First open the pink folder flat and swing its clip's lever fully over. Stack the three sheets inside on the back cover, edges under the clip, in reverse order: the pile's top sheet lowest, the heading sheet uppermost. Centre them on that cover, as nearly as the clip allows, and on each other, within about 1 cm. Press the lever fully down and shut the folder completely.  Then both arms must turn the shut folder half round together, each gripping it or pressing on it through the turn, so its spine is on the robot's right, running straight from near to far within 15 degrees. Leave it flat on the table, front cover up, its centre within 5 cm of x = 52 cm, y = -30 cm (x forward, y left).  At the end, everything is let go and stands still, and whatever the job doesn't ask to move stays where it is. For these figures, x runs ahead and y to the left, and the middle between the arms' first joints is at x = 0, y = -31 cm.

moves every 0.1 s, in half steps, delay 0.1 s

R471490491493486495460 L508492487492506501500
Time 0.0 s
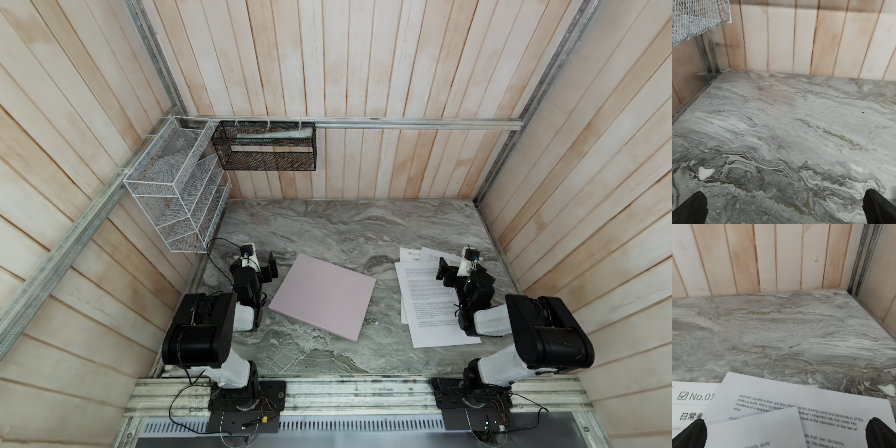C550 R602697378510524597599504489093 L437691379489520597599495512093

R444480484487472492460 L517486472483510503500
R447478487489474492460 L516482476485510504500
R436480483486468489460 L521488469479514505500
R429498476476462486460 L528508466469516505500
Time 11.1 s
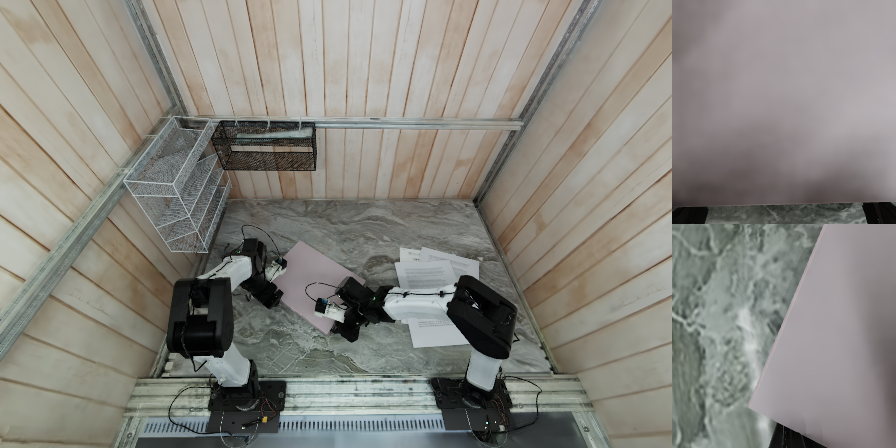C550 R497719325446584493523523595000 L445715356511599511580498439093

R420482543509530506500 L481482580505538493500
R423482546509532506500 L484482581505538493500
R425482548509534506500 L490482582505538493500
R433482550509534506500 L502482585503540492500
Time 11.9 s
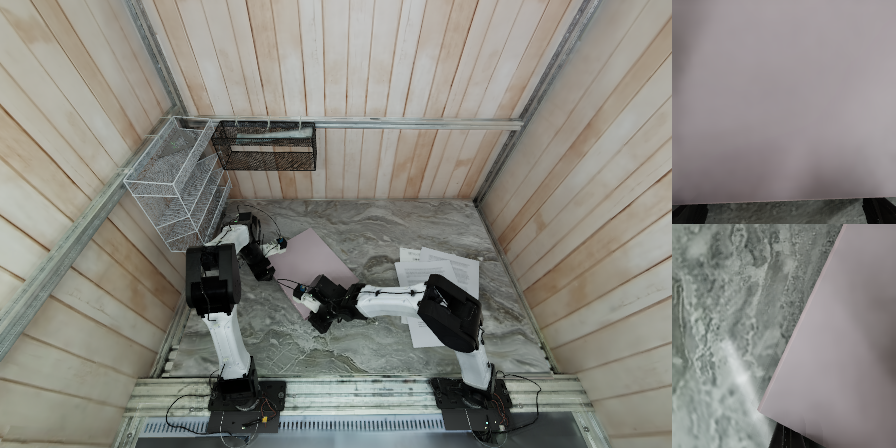C550 R480719335446584510547519586000 L439714380514599508557499418093

R482482537508538501500 L559484557499540492500
R484482536508538501500 L565484549499538492500
R488484535508536501500 L565484547499536492500
R490484535508536503500 L566486543500534490500
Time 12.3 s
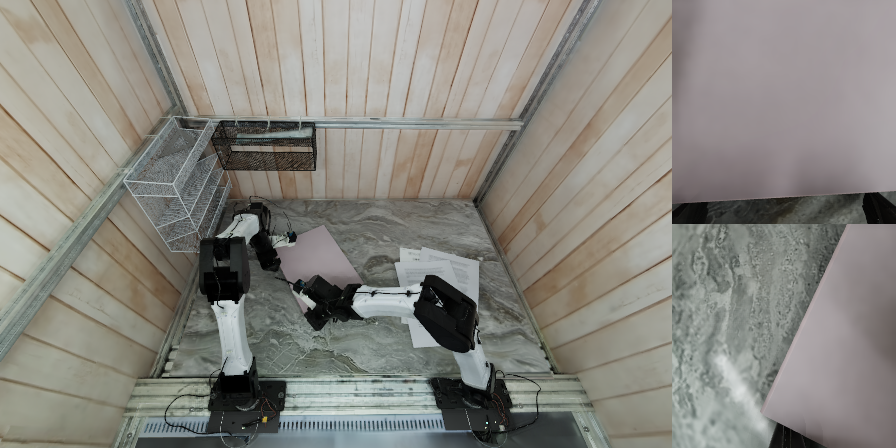C550 R479719338450584520560517578000 L445714390515599505541499409093

R492484535508536503500 L566486542499534492500
R494484536506538503500 L569486538497534491500
R496484536506538501500 L573486537497534491500
R502484535506538501500 L574488531497534491500
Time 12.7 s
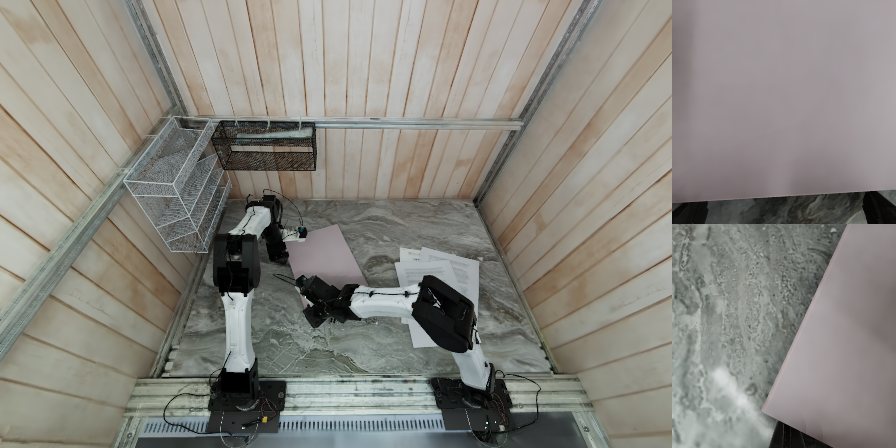C550 R479719342454584527571516569000 L453714397516599503528499404093

R507484534508536501500 L575488527497534491500
R511484532508536501500 L574488520495534491500
R513484531506536501500 L574488517495536491500
R515486529506536501500 L575488498495536491500
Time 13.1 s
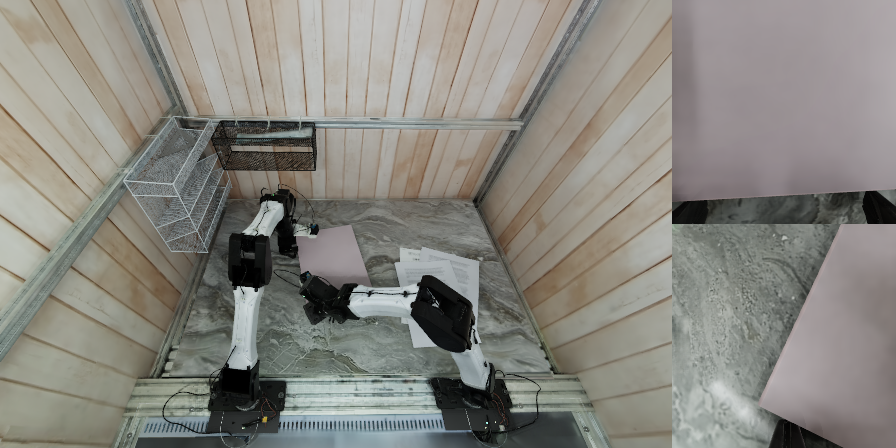C550 R481719345459585534580515558000 L463714403516599502513499401093

R519486530506538501500 L574490480493534493500
R522486528506538499500 L574488470492534485500
R524486526506536499500 L571488477494532477500
R519486521506528499500 L553488485496524477500
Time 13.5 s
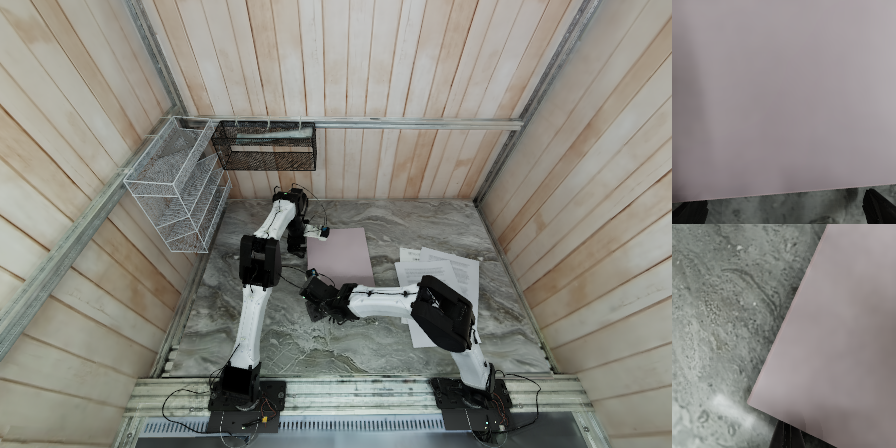C550 R484719347465585540588515546000 L472714402517598497498497400093

R519486517506526499500 L549490488496520475500
R520486515504524499500 L549488486496520475500
R522486516504522499500 L551490484496520475500
R520486514504520499500 L549490486496518477500
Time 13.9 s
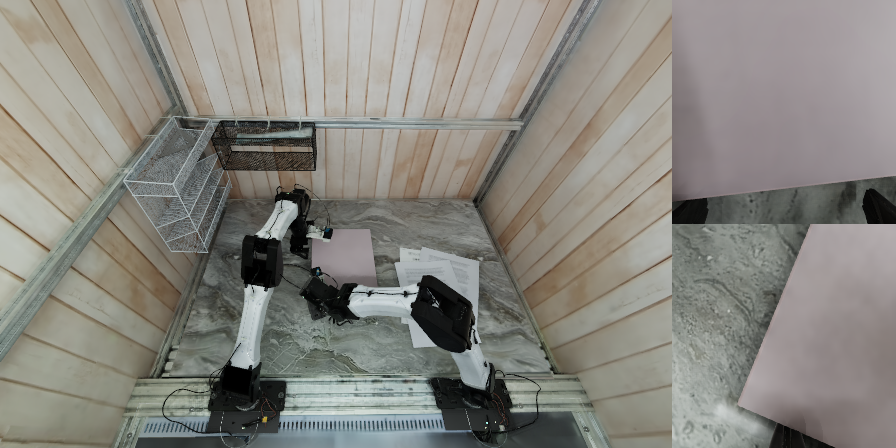C550 R486719348469584543592515537000 L476713401524597495490497401093

R520486512505518497500 L545490485495516481500
R521486508505518497500 L543492485497514483500
R521486508505518497500 L541490485496514485500
R523486508505518497500 L541488485498514488500
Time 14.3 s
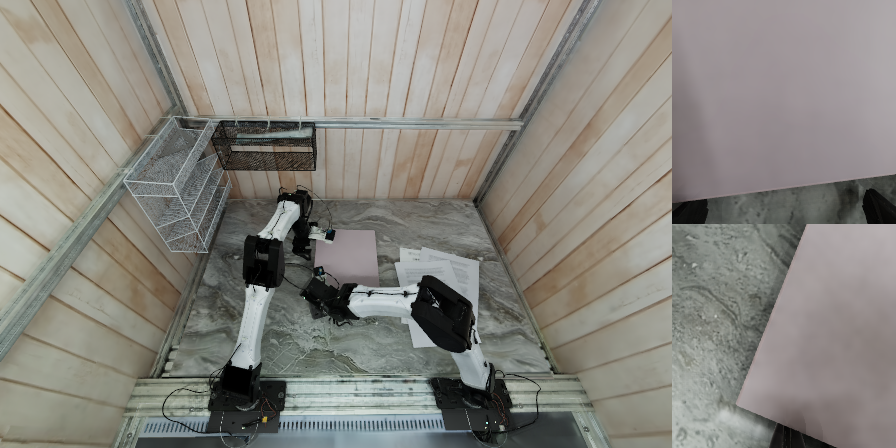C550 R487719349471584545594515532000 L479714400527596492485496401093

R523486508503516496500 L539488486498514488500
R521486508503512496500 L533488487498510489500
R517486505503510496500 L526488490498508489500
R516486503503508496500 L522488491498506489500
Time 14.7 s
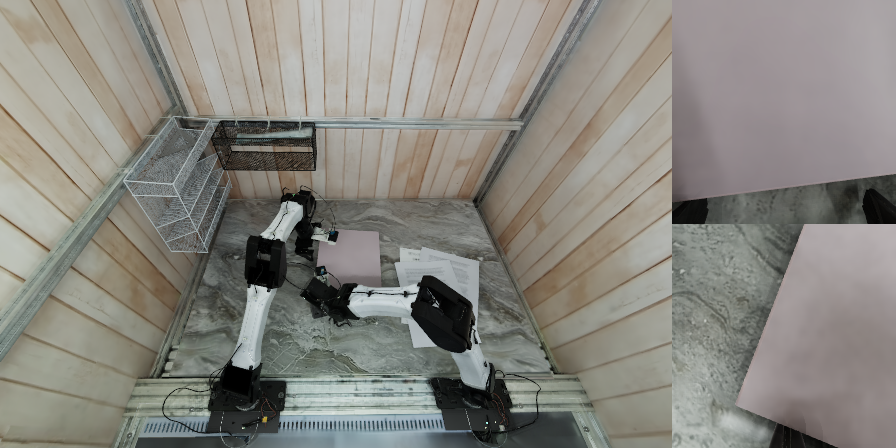C550 R488719349472584546595516528000 L482714399527596492481497402093

R516486503503506496500 L522488491498506489500
R516486503503506494500 L520488491498506489500
R512486502503504496500 L520488491498506489500
R510486502 L517490493497506491500
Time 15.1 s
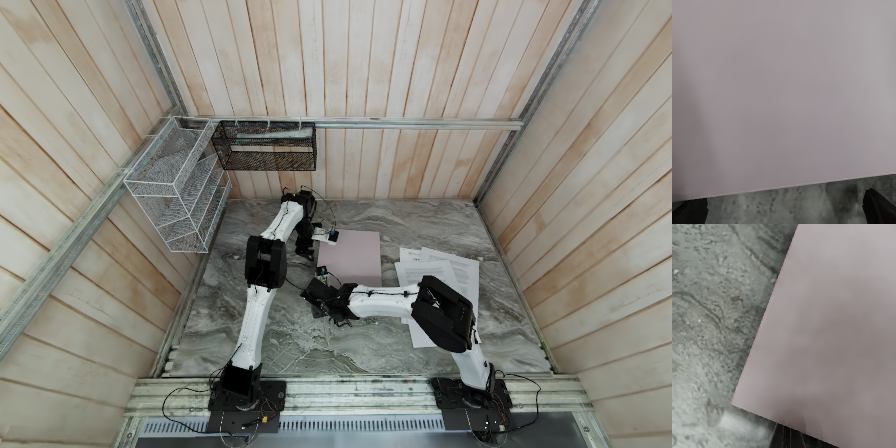C550 R489719349474584547595515526000 L482714398528595491481497402093

R506486503 L515490494497504493500
R499486504 L511492498
R493486503 L504496501
R491486505503500507500
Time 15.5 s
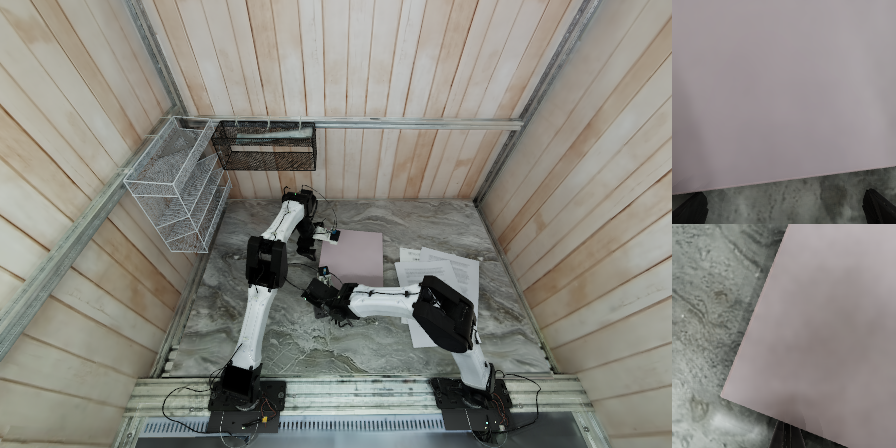C550 R491719349478585547596511525000 L484712398531594490478497402093

R489488504503500507500 L498504502
R489488506505500507500 L497504504
R487488506505500507500 L495502503
R487488506503500507500 L495502503
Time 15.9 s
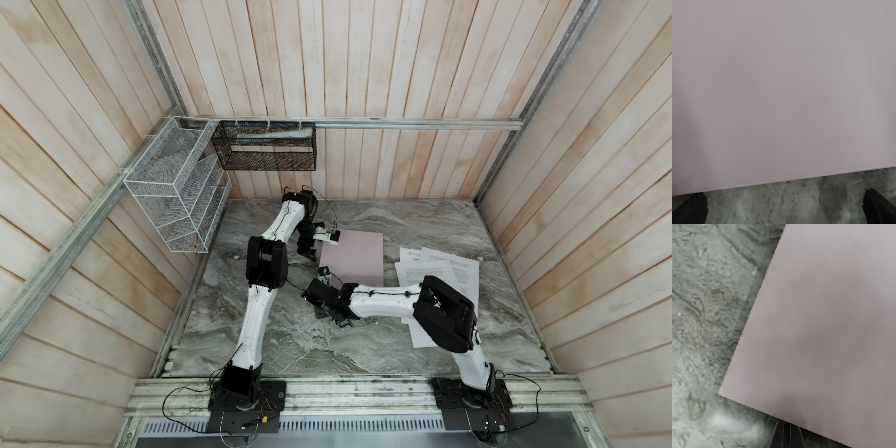C550 R492719349478586547596511525000 L485712397532594489478496403093

R488488508503500507500 L496500501
R489488506503500507500 L496500501
R489488506503500505500
R491490505
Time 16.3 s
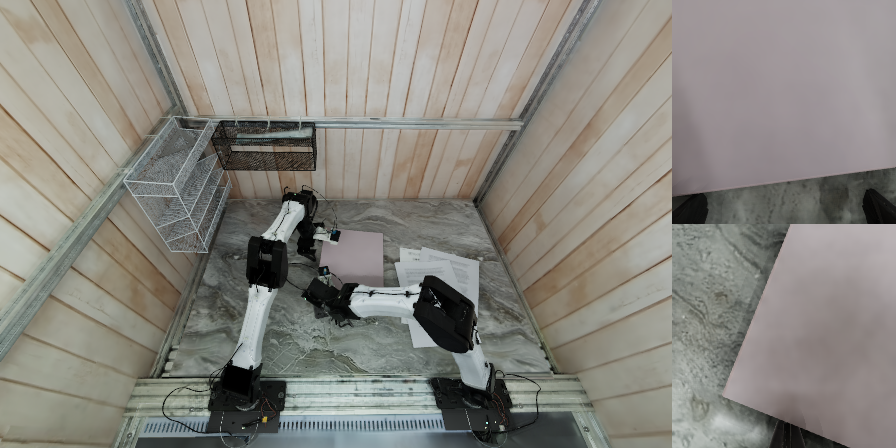C550 R491718349477585547596512525000 L485712397532594489478496403093

R493492503
R495494503
R495494503
R495494503
R495494503
R496496501
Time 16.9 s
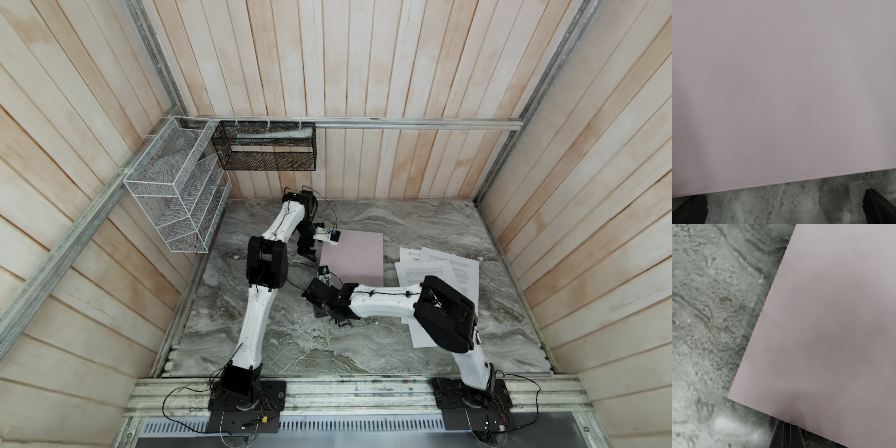C550 R490718350476584548596513525000 L485713397532594488478495403093

L499496504
L500496502
L500496502
L500496502
R504496474 L477492504
R506494450 L454488507
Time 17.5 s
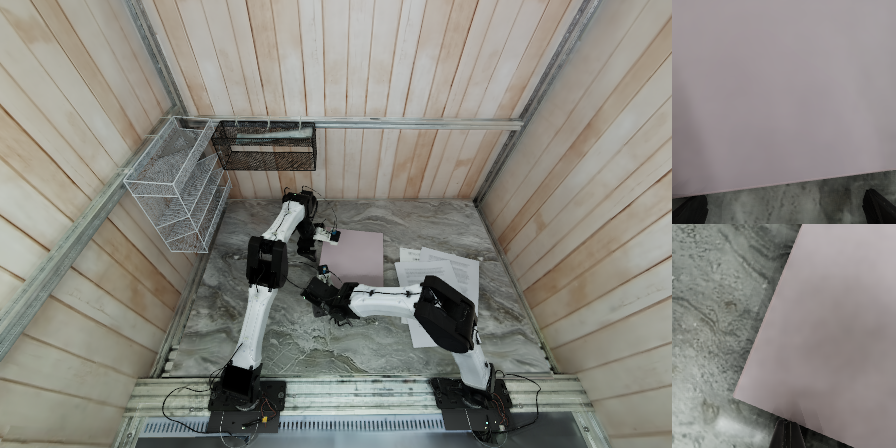C550 R490717350476584548596513525000 L485713397532594489478496403093

R532464444 L452454506
R560444445 L451418504
R585442466499496496540 L460412487510498502460
R593454475501490494540 L465438458512496504460
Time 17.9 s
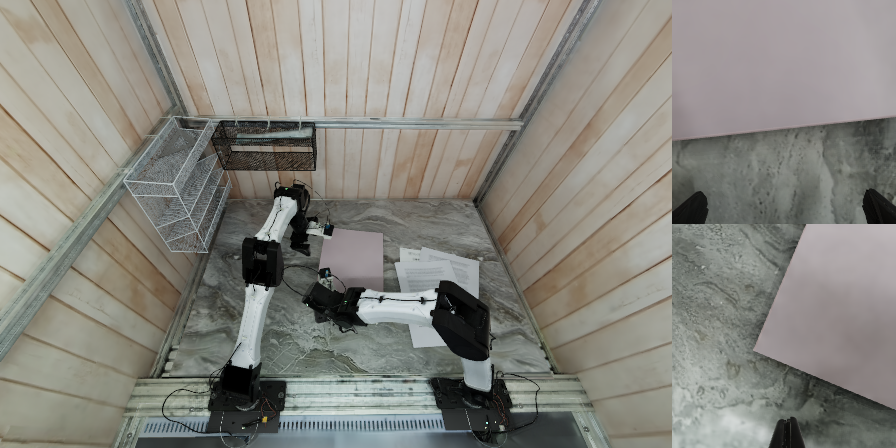C550 R492708343472582550595516526007 L479705401533594494480501402084

R597474480502484488525 L461468433511492508460
R573500486498484486500 L476460484526494504467
R569502489498480486500 L483450505540490503476
R573502490498478488500 L485458495542488503492
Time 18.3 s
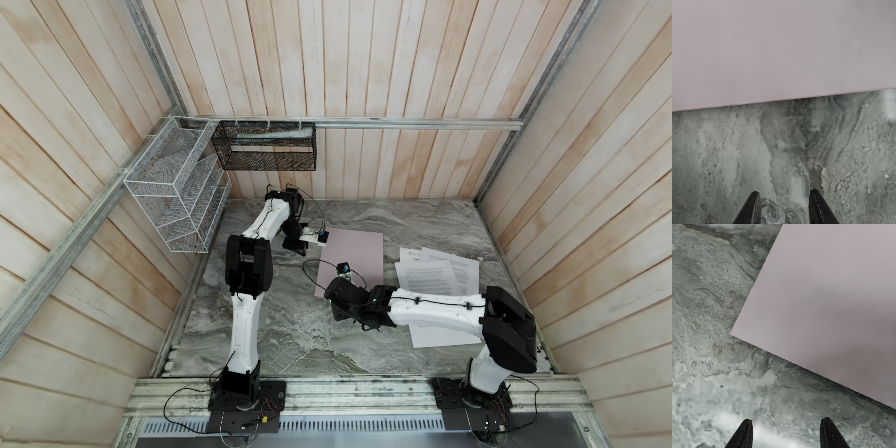C550 R504698342470580552594516530039 L474700389530595494481500402026

R587498486498474488500 L479470468537484506500
R563498488497478491500 L486466487534488504500
R559500490497474491500 L492464497538486502500
R565508489496472489500 L500474490538486502500
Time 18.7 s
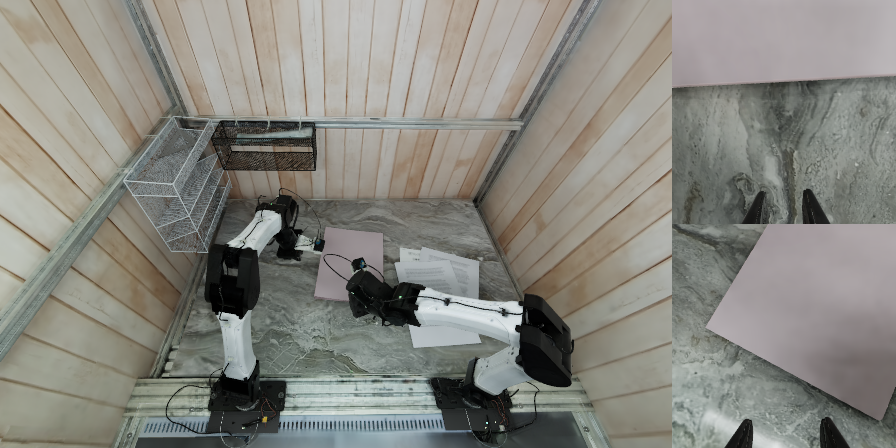C550 R516693343468578553592513537039 L470698381527596507486511402022

R583510492496470489500 L500480465536484504500
R561508488495474491500 L503476482532488503500
R557508489495472491500 L506472491536486502500
R559514490496468489500 L506478487538484504500
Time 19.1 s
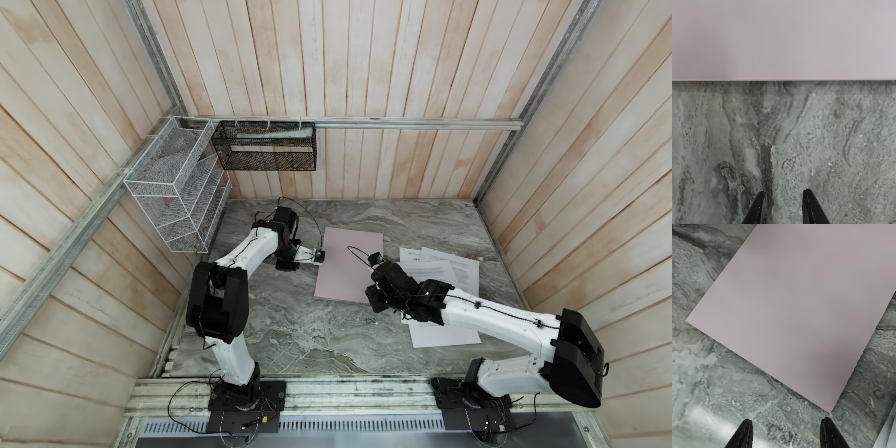C550 R528688345465577554590511543039 L470697372524595519490522403022

R577516491494466489500 L508486465538484504500
R557518487493472491500 L509478483532486503500
R549516486493468493500 L512476492536484502500
R553520489493466493500 L514480490538482502500
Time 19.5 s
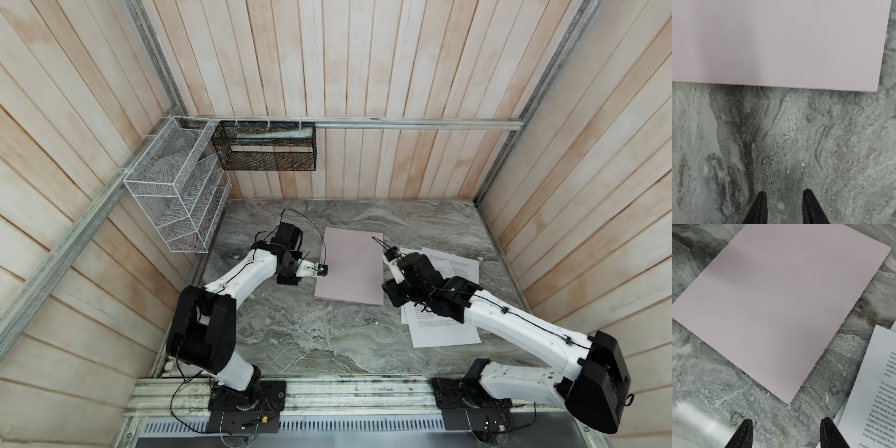C550 R539685348463575554587507549039 L472698363520593531492533406022

R570520494493464493500 L517490468538480502500
R548518490493468495500 L513482484533482499500
R541518487493464495500 L517478495535480498500
R541520487492460497500 L521482493539478498500
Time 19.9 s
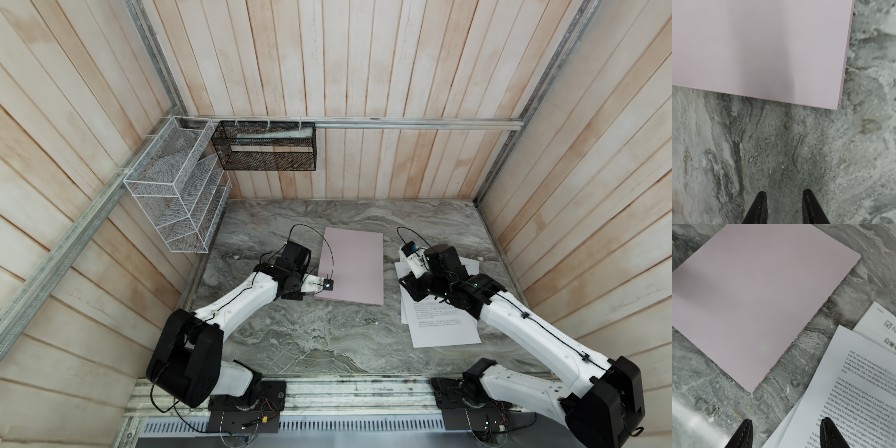C550 R552683351462575554583503555039 L474699355516589542494543410022

R560514496494462497500 L526490476540478501500
R538510492494466499500 L520484487533480499500
R501510482493466503500 L526482492539474496500
R477508480493470505500 L537484488545472497500
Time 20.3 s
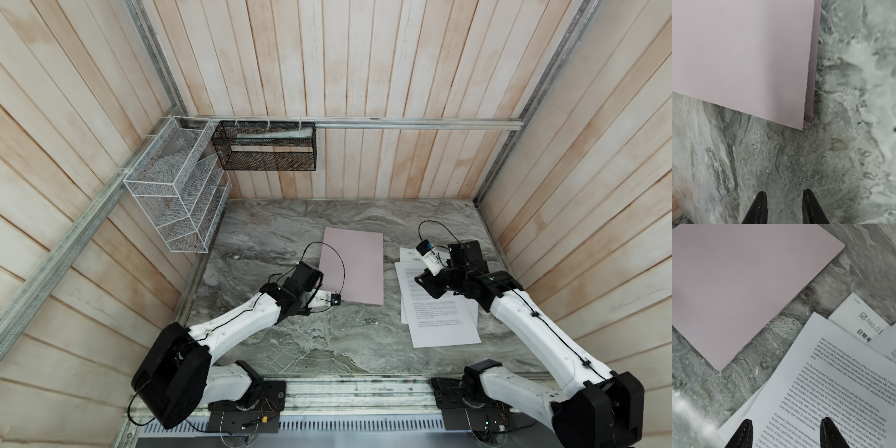C550 R564683353461577551579500561039 L479702347512584552494553415022

R475510482493478507500 L538490482541474497500
R476510486493484507500 L541490485545472495500
R480510488493486507500 L546490493550466494500
R482510489493488507500 L541496495543468495500
